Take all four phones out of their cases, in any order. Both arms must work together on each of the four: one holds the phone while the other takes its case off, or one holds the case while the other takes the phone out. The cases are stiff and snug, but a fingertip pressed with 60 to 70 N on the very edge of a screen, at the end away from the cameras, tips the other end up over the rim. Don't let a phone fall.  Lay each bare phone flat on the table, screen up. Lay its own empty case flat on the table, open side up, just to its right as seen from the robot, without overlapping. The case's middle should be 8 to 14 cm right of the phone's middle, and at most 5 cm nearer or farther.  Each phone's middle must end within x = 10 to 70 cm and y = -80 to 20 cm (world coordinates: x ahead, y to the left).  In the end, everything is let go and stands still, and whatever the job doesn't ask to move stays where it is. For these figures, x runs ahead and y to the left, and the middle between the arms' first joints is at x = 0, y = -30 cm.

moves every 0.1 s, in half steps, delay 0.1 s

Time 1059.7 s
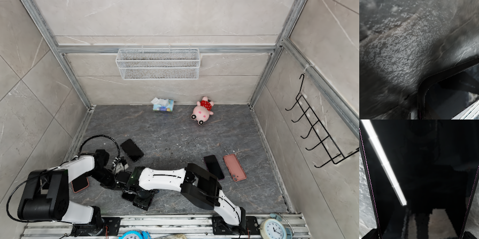C550 R464715308500600499532501595072 L431716319550585482581447475013

R528540493496500486500 L499492494
R528540493496500486500 L501492495
R528540493496500486500 L501492495
R528540493496500486500 L502494496
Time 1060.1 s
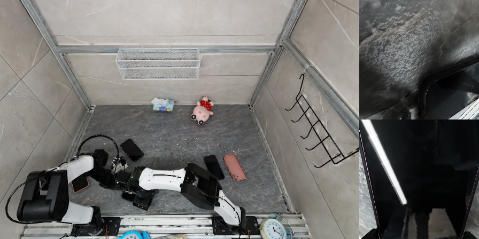C550 R464716308500600499532501595072 L430715319550585481581447477013

R528540493496500486500 L501494497
R528540493496500486500 L502496499
R528540493496500486500
R528540493496500486500
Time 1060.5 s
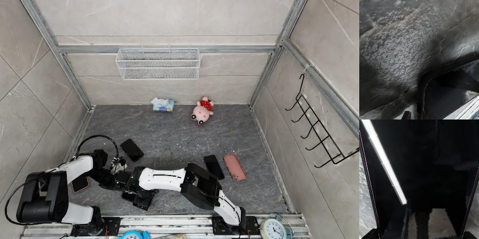C550 R464716308500600499532501595072 L430715318550584481582447478013

R528540493496500486500
R528540493496500486500
R528540493496500486500 L507500505503502498500
R528540493496500486500 L513500506
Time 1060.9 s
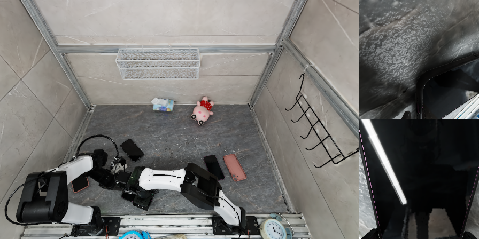C550 R464716308500600499532501595072 L430715318551584481581446477013

R528540493496500486500 L517500509503504498500
R528540493496500486500 L512504509
R526540494496500486500 L508508509
R526540494496500486500 L505510509
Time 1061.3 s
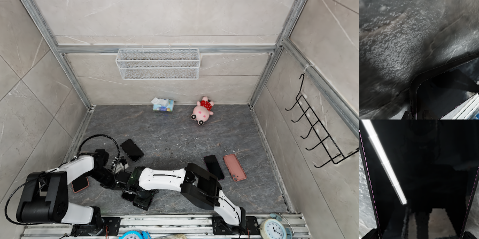C550 R464716308500600499532501595072 L432714319552584482580445475013

R526540494496500486500 L503508505
R526540494496500486500 L504508502
R528540493496500486500 L504508502
R528540493496500486500 L503508501
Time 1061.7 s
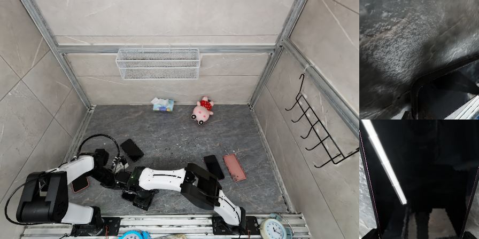C550 R464716308500600499532501595072 L432714319552584482580446475013

R526540494496500486500 L503508501
R528540493496500486500 L502506499
R526540494496500486500 L501504497
R528540493496500486500 L501504497
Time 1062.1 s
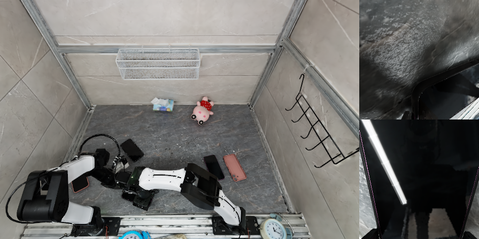C550 R464716308500600499532501595072 L432715320551584483580446475013

R528540493496500486500 L500502496
R526540494496500486500 L500502496
R528540493496500486500 L500502496
R528540493496500486500 L500502496
R526540494496500486500 L500502496
R528540493496500486500 L500502496
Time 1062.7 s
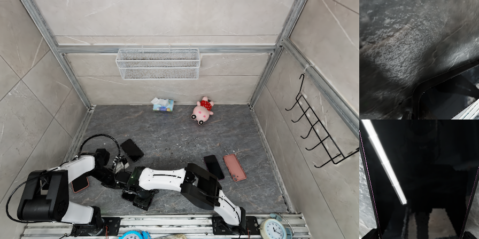C550 R464716308500600499532501595072 L432715320551584482580446475013

R528540493496500486500
R528540493496500486500
R528540493496500486500
R528540493496500486500
R528540493496500486500 L500498496
R528540493496500486500 L498496492498500501500
R528540493496500486500 L498498492
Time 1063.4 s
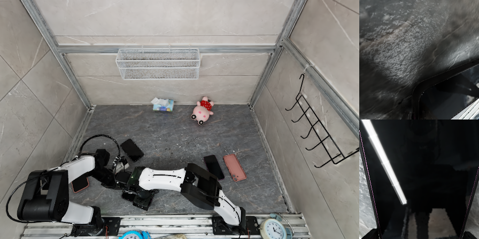C550 R464716308500600499532501595071 L432716319551584482580446476013

R526540494496500486500 L497498495
R526540494496500486500 L497498495
R526540494496500486500 L498498497
R528540493496500486500 L498498497
R528540493496500486500 L498498497
R528540493496500486500 L496498498
R528540493496500486500 L497496499
R528540493496500486500 L499496498
R526540494496500486500
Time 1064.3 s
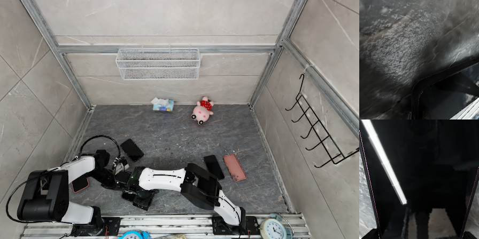C550 R464716308500600499532501595071 L432716318551584481580445476013

R528540493496500486500
R528540493496500486500
R528540493496500486500
R526540494496500486500
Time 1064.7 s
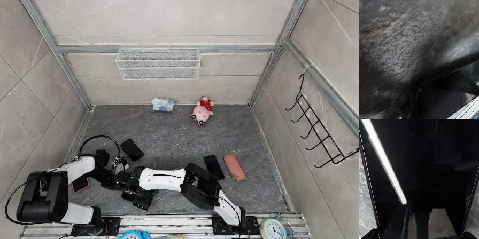C550 R464716308500600499532501595071 L432715318551584481580445476013

R526540494496500486500 L497500502
R528540493496500486500 L496498500
R528540493496500486500 L496500500
R526540494496500486500 L496502500
R526540494496500486500 L497502502
R528540493496500486500 L497502502
R528540493496500486500 L497502502
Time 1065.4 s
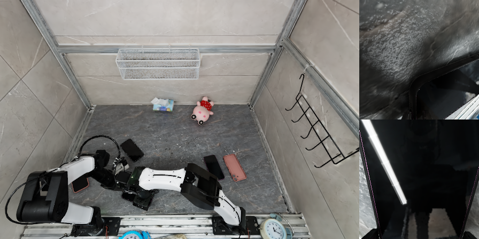C550 R464716308500600499532501595071 L432715318551584481580445476013

R526540494496500486500 L497502502
R528540493496500486500 L497502502
R528540493496500486500 L497502502
R528540493496500486500 L497502502
R528540493496500486500
R526540494496500486500
R528540493496500486500
